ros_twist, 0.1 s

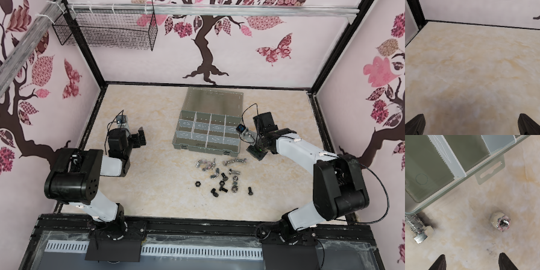R 323 -215 83, 41 4 -91, 72 -62 30, 48. L 387 321 93, 91 10 -39, 12 -99 1, 88. Camera -161 0 897, 55 1 -83, 3 -100 0

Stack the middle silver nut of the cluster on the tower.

right_twist: {linear: {x: -0.110, y: 0.069, z: -0.006}, angular: {x: -0.76, y: 0.24, z: 1.55}}
right_gripper: {position: 0.049}
left_twist: {linear: {x: 0.000, y: 0.000, z: 0.000}, angular: {x: 0.00, y: 0.00, z: 0.00}}
left_gripper: {position: 0.088}
